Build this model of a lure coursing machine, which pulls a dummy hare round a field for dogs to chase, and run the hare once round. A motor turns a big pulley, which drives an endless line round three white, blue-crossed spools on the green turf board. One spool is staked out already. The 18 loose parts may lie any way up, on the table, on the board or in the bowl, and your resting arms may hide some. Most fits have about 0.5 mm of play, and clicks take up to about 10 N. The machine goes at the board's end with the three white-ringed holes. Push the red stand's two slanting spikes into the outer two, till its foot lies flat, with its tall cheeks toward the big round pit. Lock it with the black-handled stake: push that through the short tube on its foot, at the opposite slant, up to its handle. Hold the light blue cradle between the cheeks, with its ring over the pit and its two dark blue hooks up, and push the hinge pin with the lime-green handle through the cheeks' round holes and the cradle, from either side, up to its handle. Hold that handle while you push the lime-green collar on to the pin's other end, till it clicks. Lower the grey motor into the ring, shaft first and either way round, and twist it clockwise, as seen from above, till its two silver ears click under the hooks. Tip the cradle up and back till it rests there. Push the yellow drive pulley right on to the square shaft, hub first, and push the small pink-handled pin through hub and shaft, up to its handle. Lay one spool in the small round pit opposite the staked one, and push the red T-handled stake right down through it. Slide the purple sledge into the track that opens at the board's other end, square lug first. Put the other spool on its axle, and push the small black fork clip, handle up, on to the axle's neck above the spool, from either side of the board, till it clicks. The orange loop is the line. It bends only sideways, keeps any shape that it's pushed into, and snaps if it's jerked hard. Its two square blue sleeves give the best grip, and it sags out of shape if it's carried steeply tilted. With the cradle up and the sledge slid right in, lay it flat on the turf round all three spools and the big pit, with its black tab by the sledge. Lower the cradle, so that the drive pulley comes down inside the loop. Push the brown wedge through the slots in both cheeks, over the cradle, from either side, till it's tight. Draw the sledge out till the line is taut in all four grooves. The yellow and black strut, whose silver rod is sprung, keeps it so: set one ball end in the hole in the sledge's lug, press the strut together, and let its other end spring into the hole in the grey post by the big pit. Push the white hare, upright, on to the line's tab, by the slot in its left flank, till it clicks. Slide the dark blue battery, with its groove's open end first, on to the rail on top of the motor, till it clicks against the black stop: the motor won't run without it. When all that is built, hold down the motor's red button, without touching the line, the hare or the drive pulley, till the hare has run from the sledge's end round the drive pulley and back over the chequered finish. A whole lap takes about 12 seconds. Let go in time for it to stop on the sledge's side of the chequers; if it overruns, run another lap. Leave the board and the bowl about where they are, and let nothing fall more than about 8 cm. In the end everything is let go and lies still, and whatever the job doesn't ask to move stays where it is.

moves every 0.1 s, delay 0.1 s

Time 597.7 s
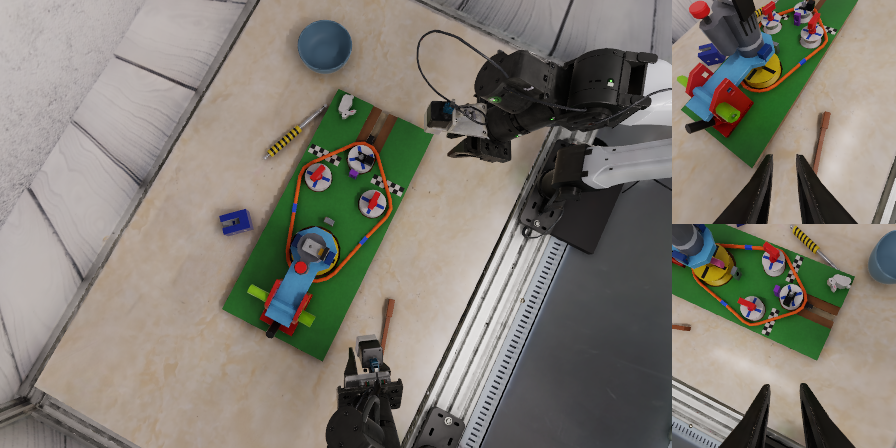C583 R552672305456590496502505600031 L512684216484573567599511512023

R492516472498481501500 L472465485506485506500
R492516472498481501500 L472464485506484506500
R492515472498480502500 L471463485506483506500
R492515472498480501500 L471463485507484507500
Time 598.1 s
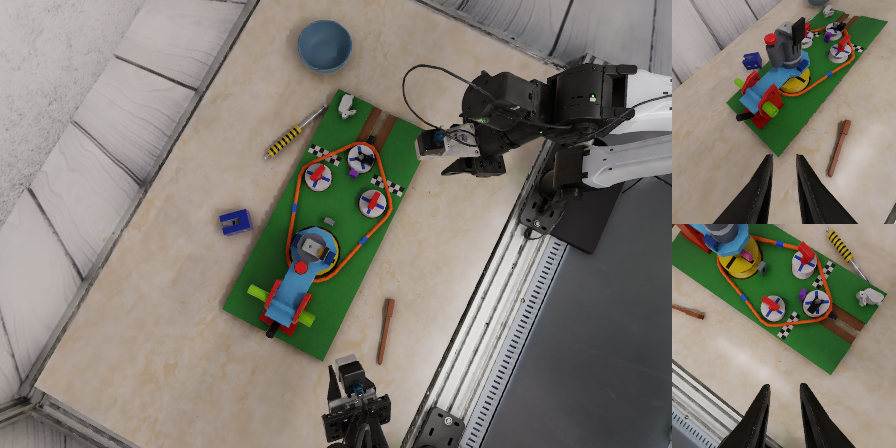C583 R549674297456589488484506599031 L503674211469568567595516527023

R493516472498480502500 L470461484507483507500
R493516470498480502500 L469461483507483508500
R494516471498480502500 L470460484507483508500
R494515471498480502500 L470459484507483508500
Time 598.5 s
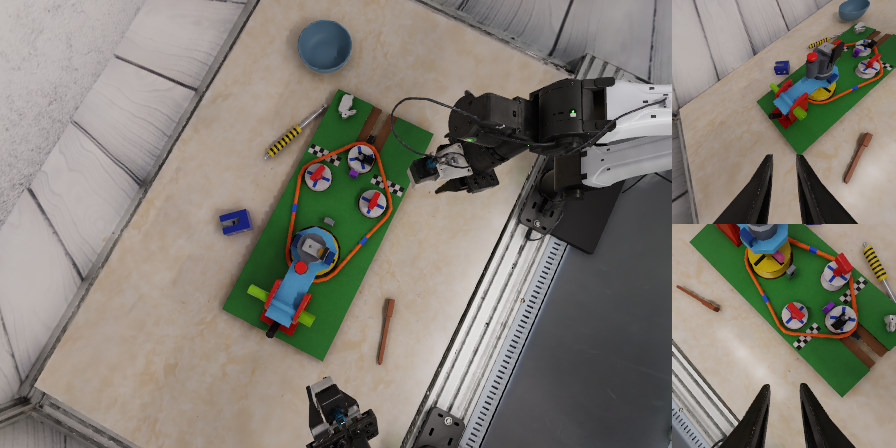C583 R546677289457588479466506594031 L495664206455563563588521543023

R494515471498480502500 L469458483508483509500
R495515471497480502500 L469459483508483509500
R495516471497480502495 L468458483508483510500
R495516470497480502495 L467455483508482511500
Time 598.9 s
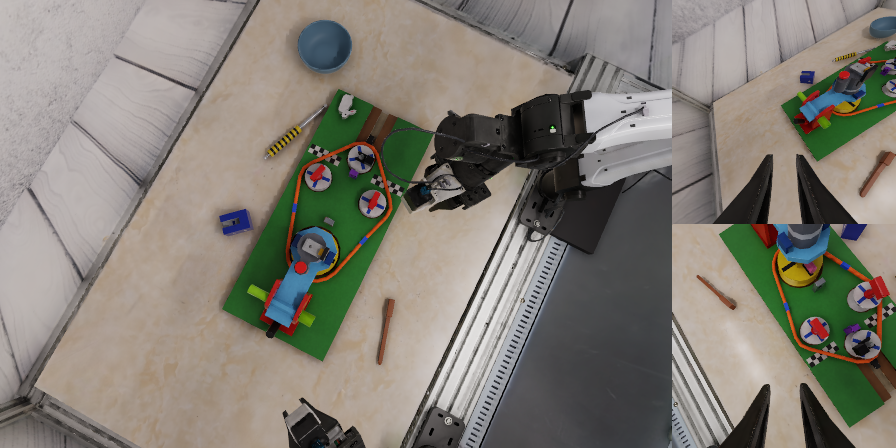C583 R542680282460587471449506586031 L487655201441556558579524557023

R496516471497480502500 L467455484508483511500
R496515470497479503500 L466454482508482512500
R496515469496479503500 L466453481508482512500
R497513470496480503500 L469455482508484512500
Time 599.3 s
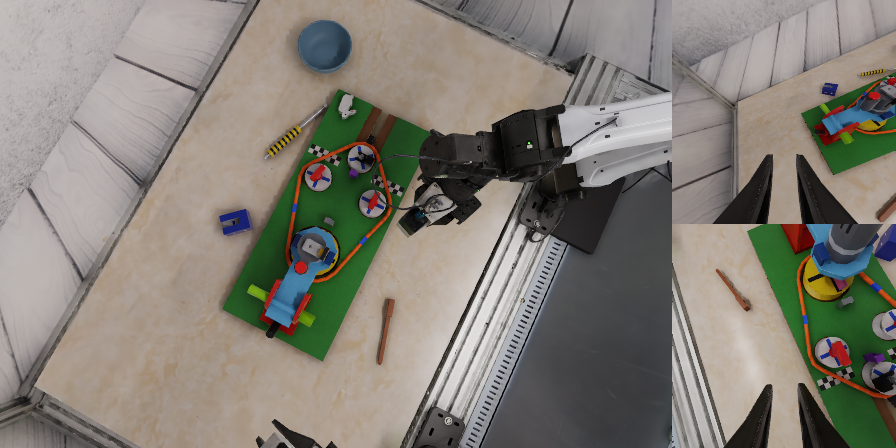C583 R540684274464586463434505575027 L479645196429550550567526569023

R495513467496478504500 L470455483508484512500
R493513464496475505500 L471456483508485512500
R490513459495473506500 L475458485508487511500
R487510457494472507500 L478460486508488511500
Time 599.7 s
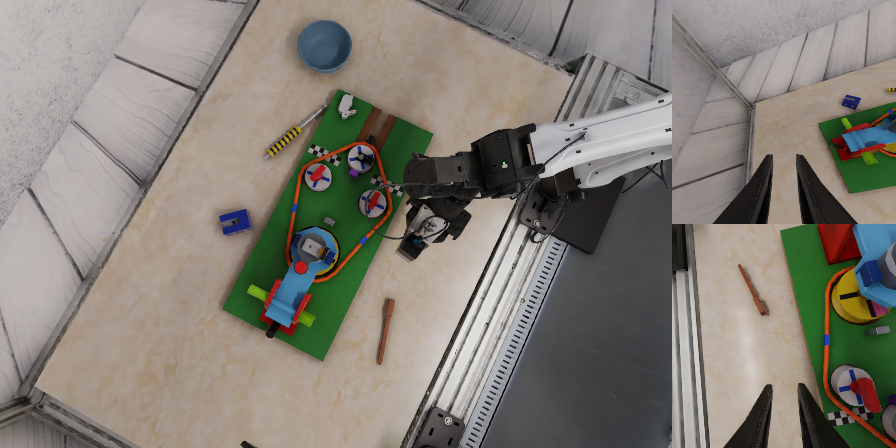C583 R538689265472584454420506560027 L471638192420544541556527579023

R486510456493473508500 L485469490506492509500
R487510458493475508500 L490476494505494508500
R491509466494480506500 L493480496504496507500
R495509471494484505500 L494481497504497506500
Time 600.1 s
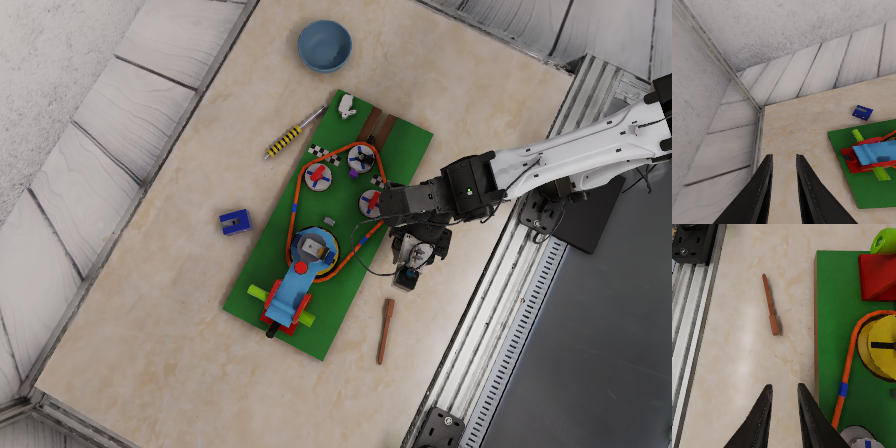C583 R533694253480581445408503539027 L467633189416540537550527583023

R496508475495488504500 L495482498504498506500
R498509477495489502500 L495482498504498506500
R499509480496491501500 L496484498503498505500
R500507484496493501500 L497488499502498504500
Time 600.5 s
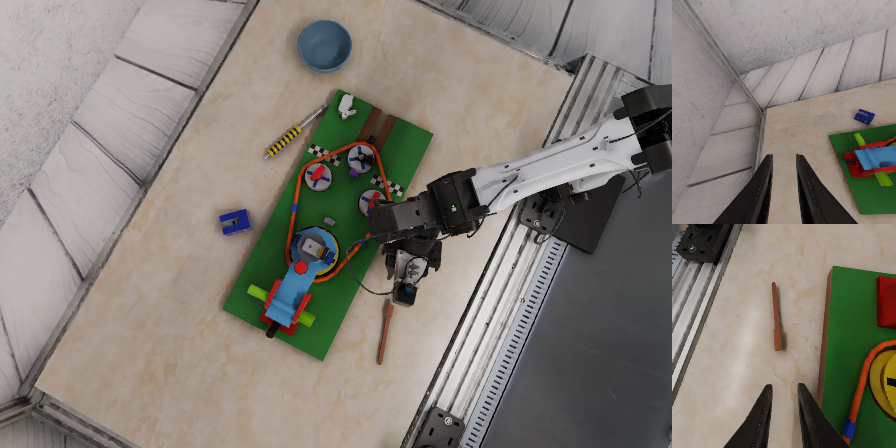C583 R531697247483579441404500528027 L466631189415538537548527584023

R502506486497494500500 L498493499
R503506487497495500500
R503508487497495499500
R504509488497495498500 L501502501
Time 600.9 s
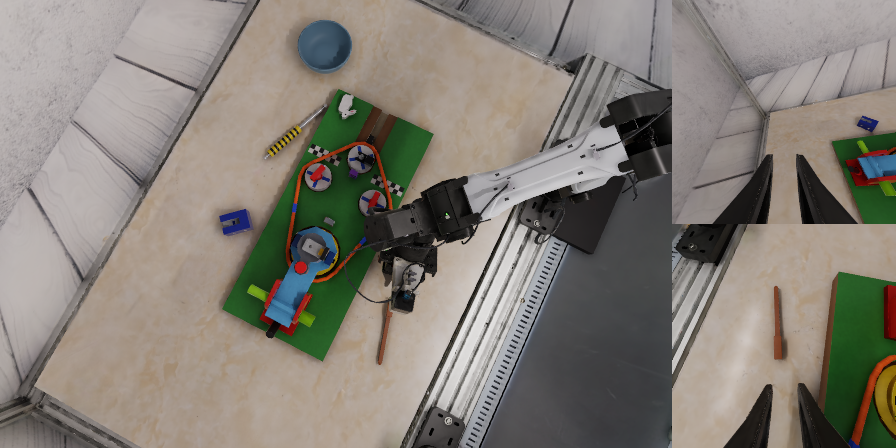C583 R530698245484579440403499525027 L466628189413534536546527585023

R504509488497495498500 L501502501
R504507489497496498500 L501502501
R505504491497496499500 L501502501
R505502493497497499500 L501502501
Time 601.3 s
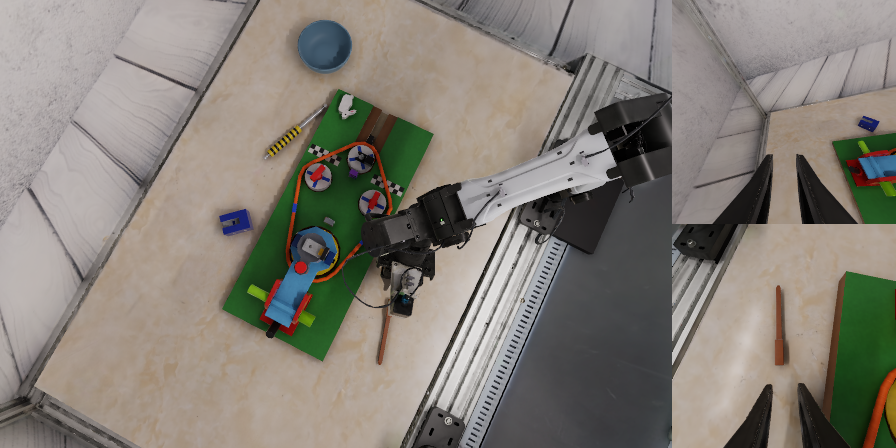C583 R530701242485578440403499523027 L465628189413534535545527585023

R505501494498497499500 L501502501
R505502494498497498500 L501502500
R506502495498497498500 L501502500
R505502496498498498500 L501502500
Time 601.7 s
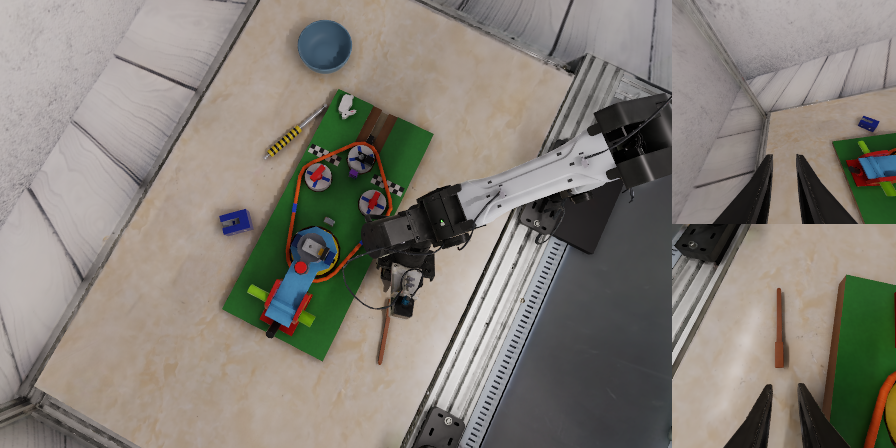C583 R530700242485578439403499522027 L465628189413534535545527585023

R504502498 L501502500
R503502499 L501502499
R503502499 L501502499
R502502500 L501502500
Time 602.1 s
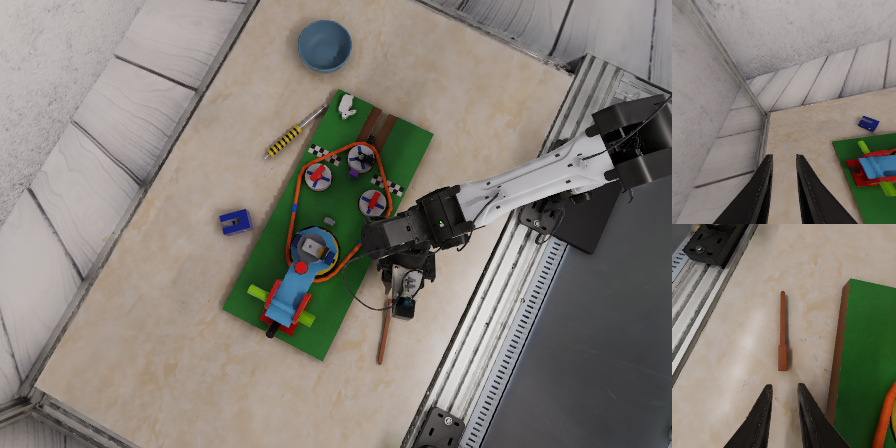C583 R531700241487577437402500520027 L465628189413534535545527585023

R502502500 L501502501
R501502501 L501502500
R501502501 L500502500
R501502501 L500502500
R501502501 L500502500
R501502501 L500502500
R501502501
R501501501
R501501501
R501501501
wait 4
R497507494
R495512489500501501500
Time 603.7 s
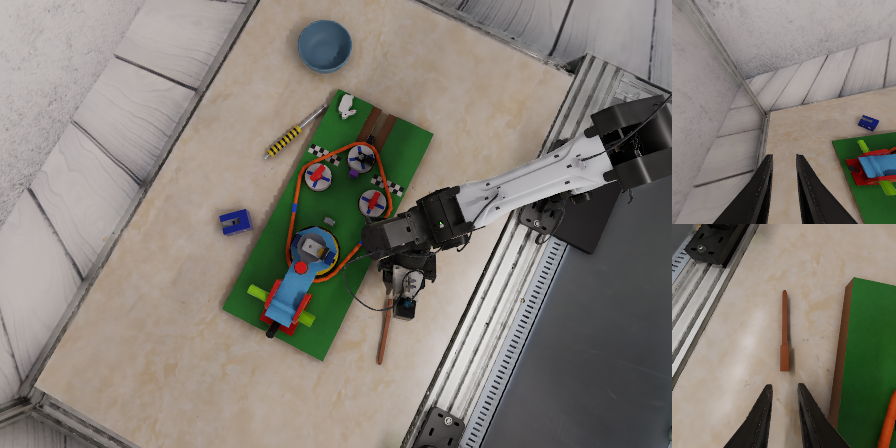C583 R531701241488577437402501520027 L466629188413535535545527585023

R495513489
R495512489
R493510491
R493510492
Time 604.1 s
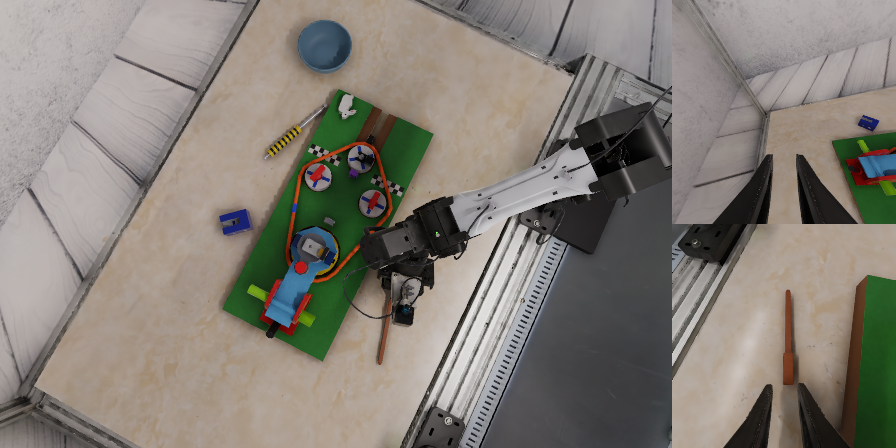C583 R532705237489577437402502519027 L466629188413535535545527585023

R495510493
R495507496
R495506496
R495506496
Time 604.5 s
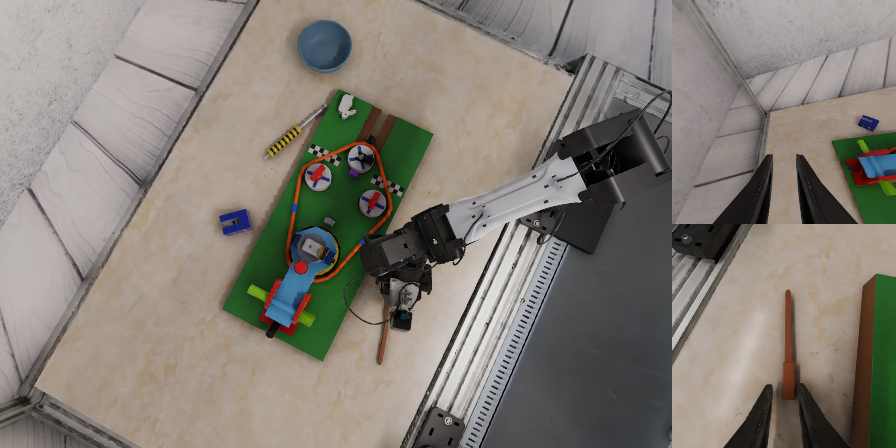C583 R531708235488577437402501519027 L466629188413535535545527585023

R496508495501501501500
R497509495
R497506497
R496503499
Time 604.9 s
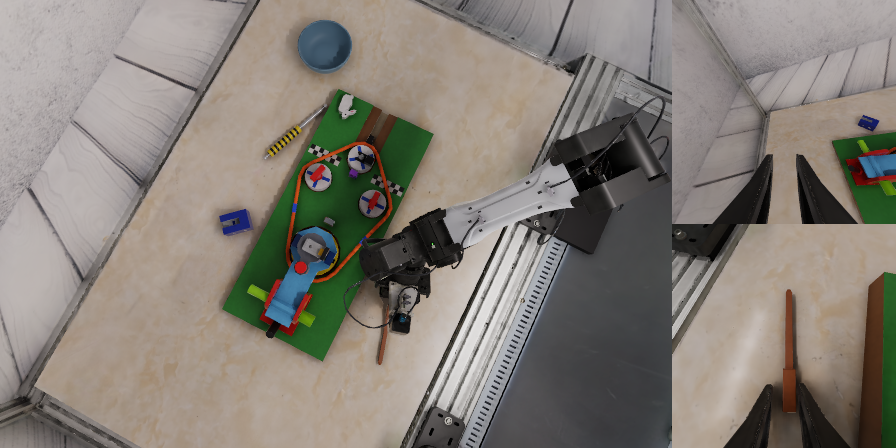C583 R531710233489577437402501519027 L466629188413535535545527585023

R496501500
R497501501
R497501501
R497501501
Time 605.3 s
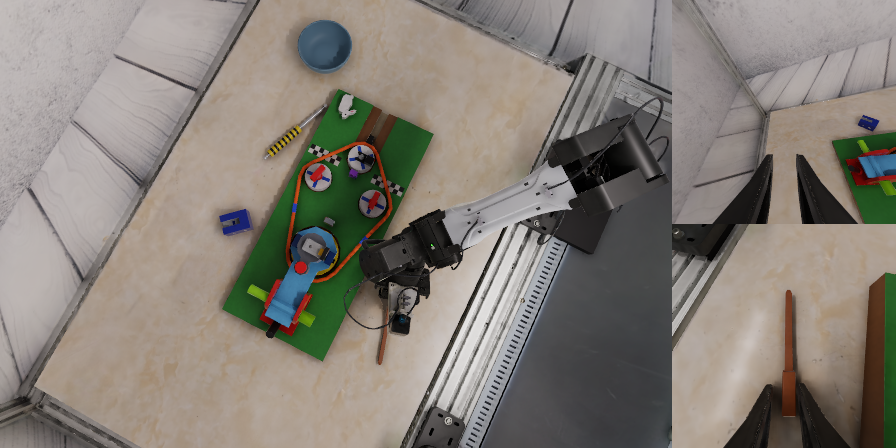C583 R531710233488576437402501519027 L466629188413535535545527585023

R498501500
hold
hold
hold
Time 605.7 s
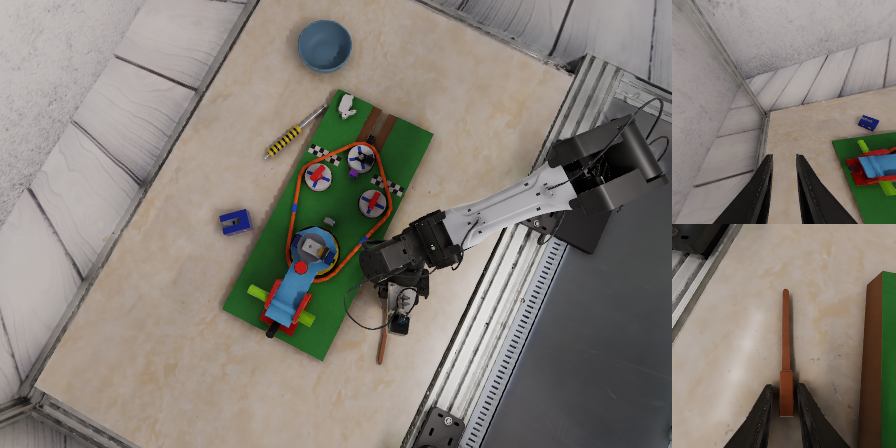C583 R530710233487577437402500520027 L466629188413535535545527585023

R500500500501500499473
R500500500500500499473
R500500500500500499490
R500500500500499499490
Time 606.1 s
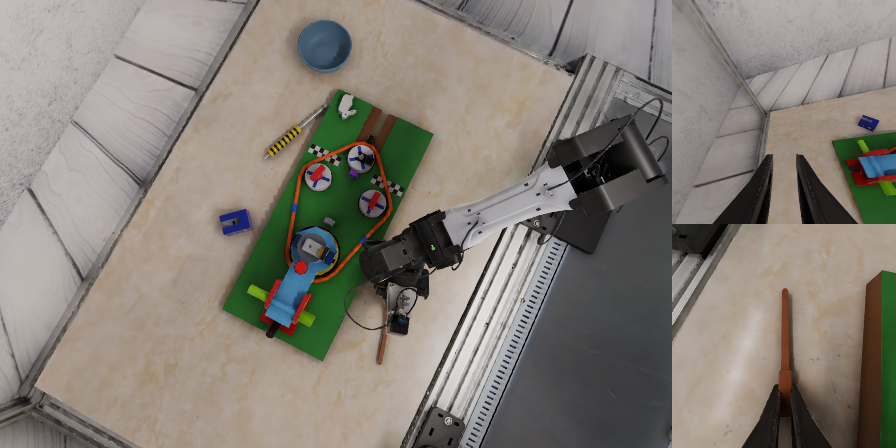C583 R530711233487577438402500521011 L466629188413535535545527585023

R500500500500499499490
hold
hold
hold
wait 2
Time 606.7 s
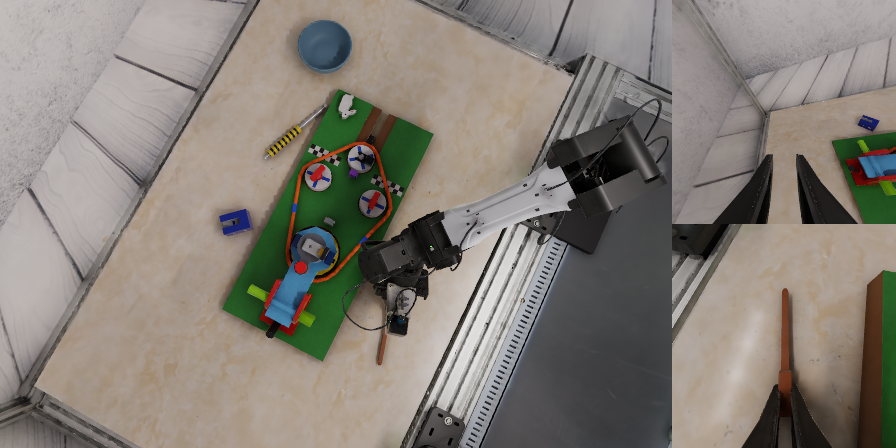C583 R530711233488577438402501520011 L466629188413535535545527585023

hold
R503487503503504496490
R505474505505508492490
R502458503507514490490
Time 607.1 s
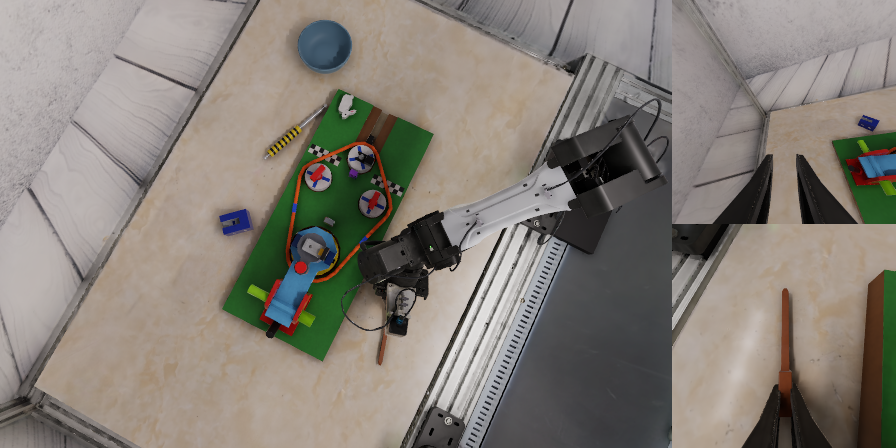C583 R530710233489578438402503521011 L466629188413535535545527585023

R498444500509518491490
R495444496509522493490
R495453496509524494490
R499469500510527492490
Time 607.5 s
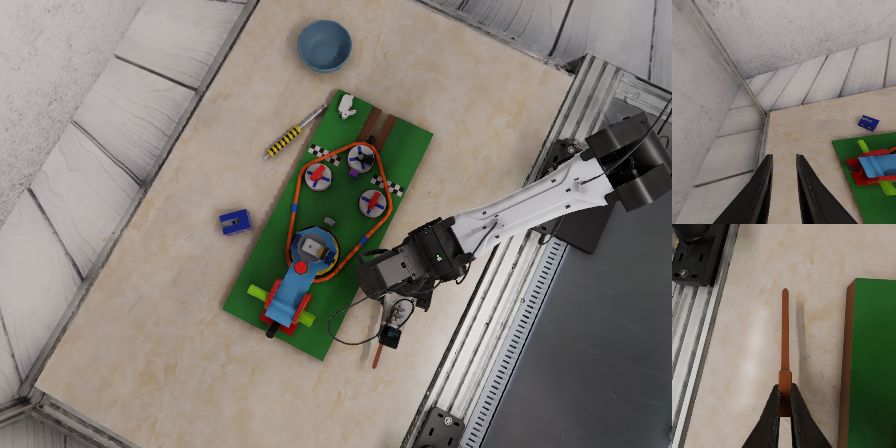C583 R529699232490583446406510532011 L466629188413535535545527585023

R499478502511528491490
R496479502511529494490
R493480500510530496490
R493485500510530497490
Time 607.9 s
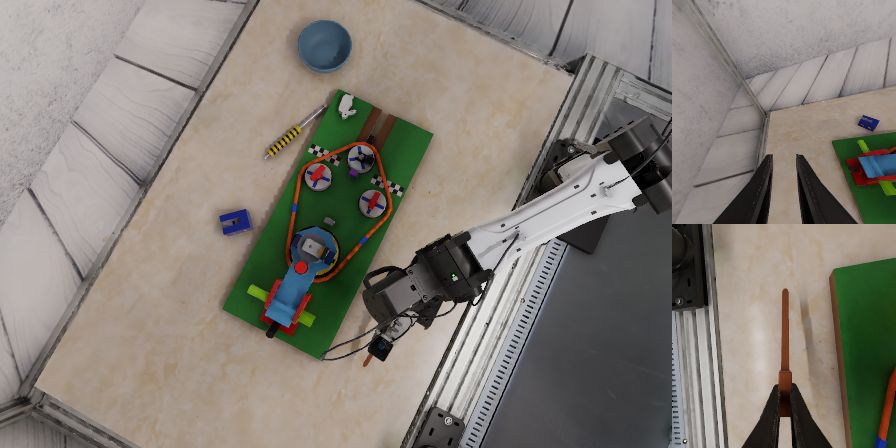C583 R530692230487590459418513556011 L466629188413535535545527585023

R493489500510531497490
R492492501510531498490
R491493501509532500490
R491492501509532502490
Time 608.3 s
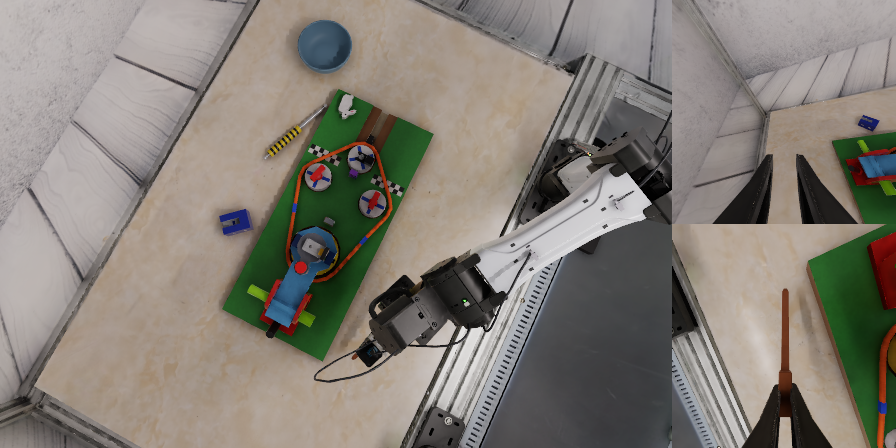C583 R529690229483595473436510576011 L466629188413535535545527585023

R490491500508532504490
R489491499508532506490
R489491499507532507490
R489492500507532509490
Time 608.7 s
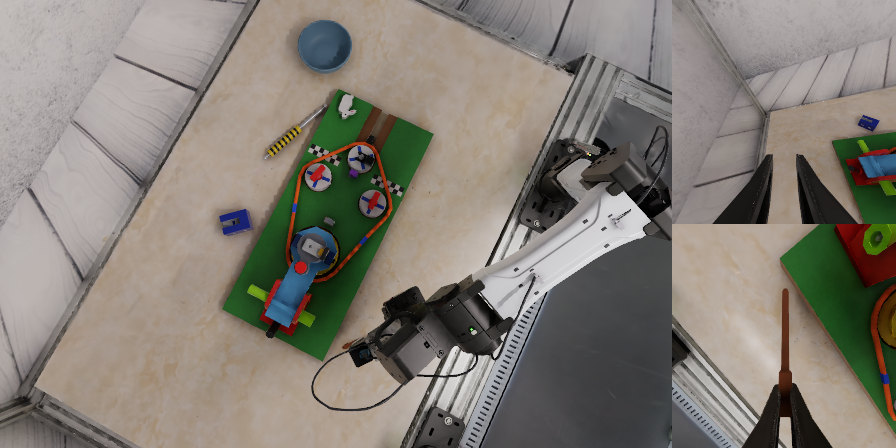C583 R529689227478597487458503591011 L466629188413535535545527585023

R489492500506532511490
R488491500505532513490
R487491500504531514490
R487491499504531516490
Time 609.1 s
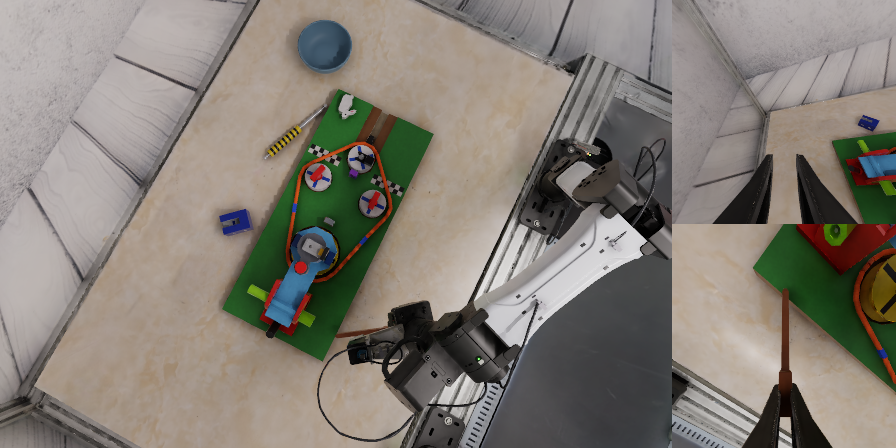C583 R528689225471596500483494598011 L466629188413535535545527585023

R487491499503531518490
R487491499502530519490
R487490499501529521490
R484490499500528523490
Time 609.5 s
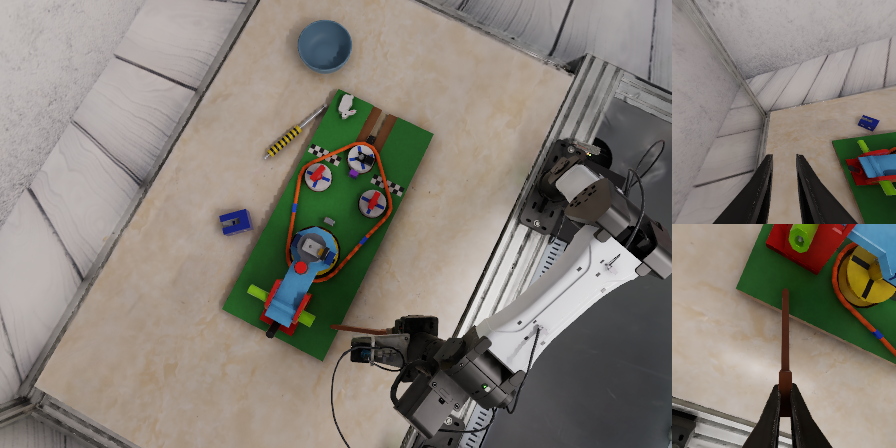C583 R527690223463592512508490599011 L466629188413535535545527585023

R483490498500527524490
R479490500499524523490
R476490503499520521490
R476490506499517519490
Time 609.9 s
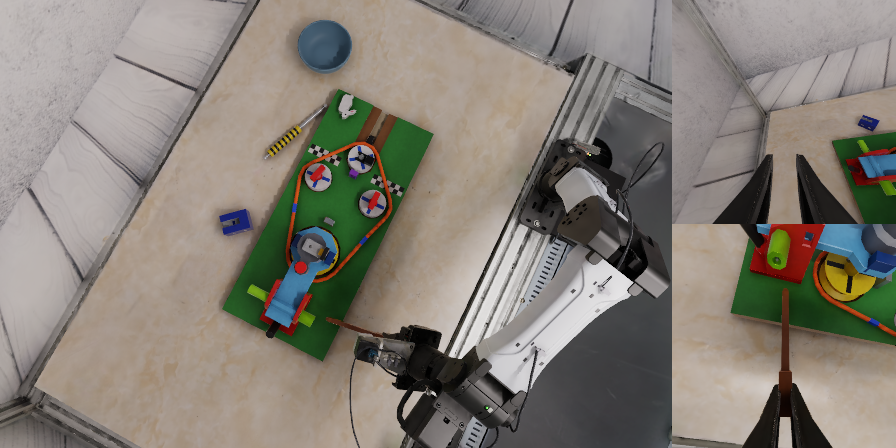C583 R524691221453586522531492595011 L466629188413535535545527585023

R477488506499513517490
R478488505498509514490
R479487505499507513490
R479488506499507512490
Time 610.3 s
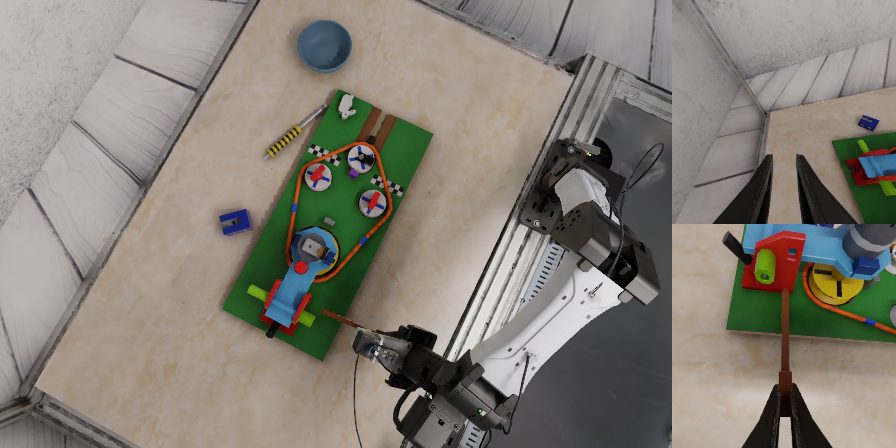C583 R522692222449582527540494592011 L466629188413535535545527585023

R479489507499507511490
R481489506499506510490
R484489505499505509490
R487488503500504509490
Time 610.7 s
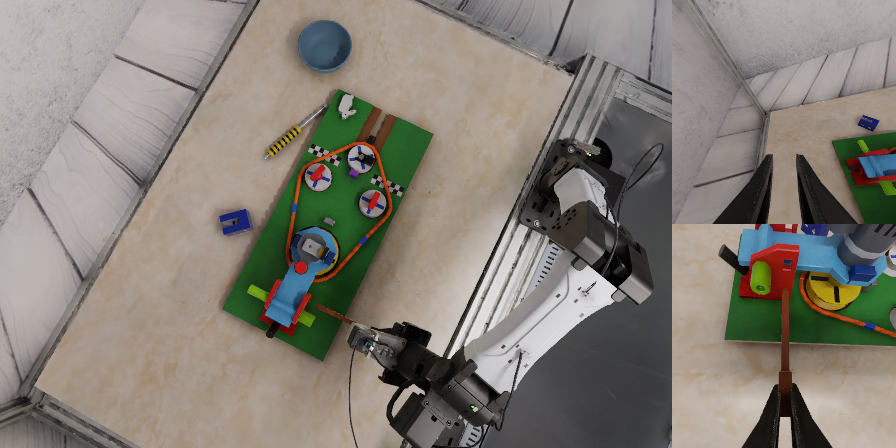C583 R519692223448581528542496590011 L466629188413535535545527585023

R488488502500503509490
R489488502500503509490
R489488502500503509490
R491490502500503507490
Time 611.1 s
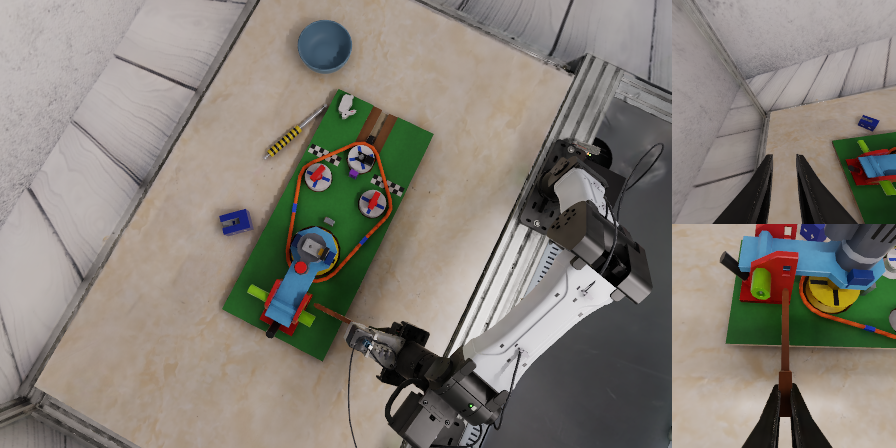C583 R518691224446579529544497590011 L466629188413535535545527585023

R494492502500502505490
R496493501499501503490
R498496500
R499497500
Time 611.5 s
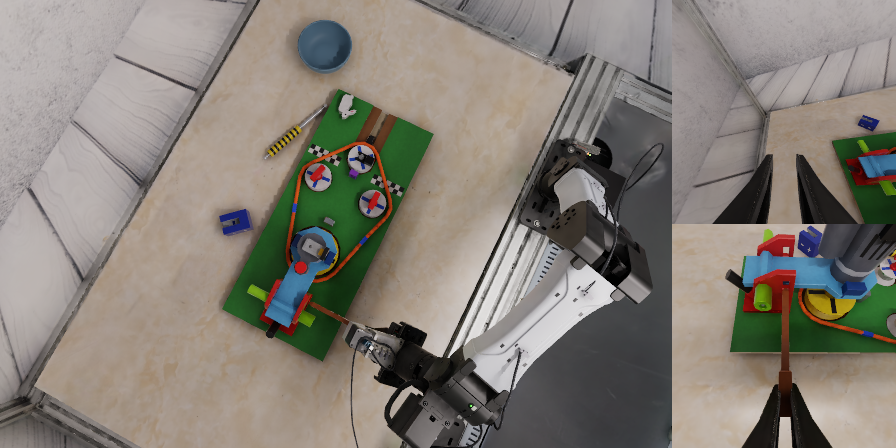C583 R516690224443577530545499589011 L466629188413535535545527585023

R500498500
R501498500
R501498500
R501498500
R501498500
R501498500
R501498500
R501498500
R501498500
R501498500
R501498500
R501498500
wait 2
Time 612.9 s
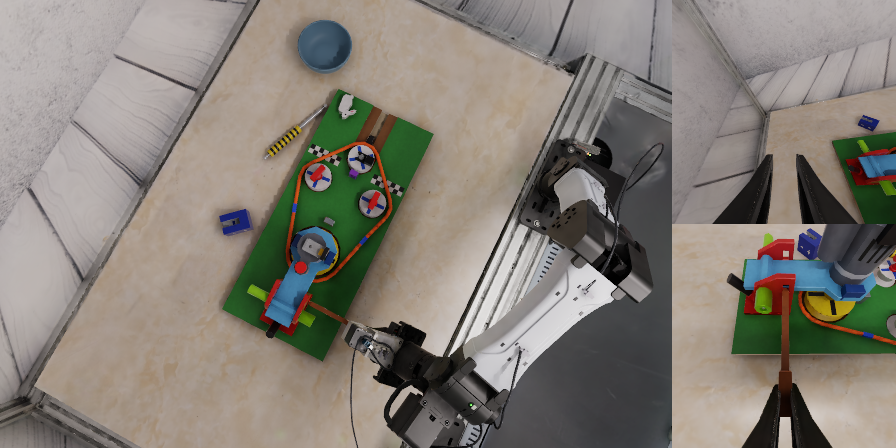C583 R516689224442576530546500589011 L466629188413535535545527585023

hold
R501503500
R501502500
R500500501498500498490
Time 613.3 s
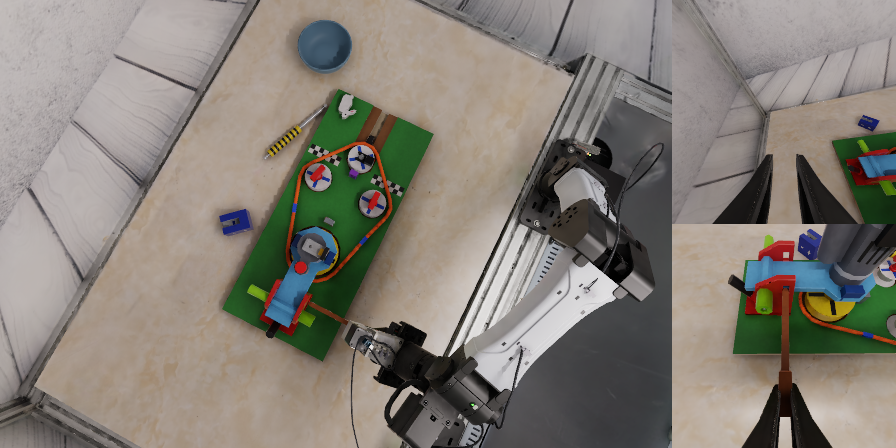C583 R516689224443576529546500589011 L466629188413535535545527585023

R499498503496499497490
R499497503496499498490
R499497502497499499490
R499498498
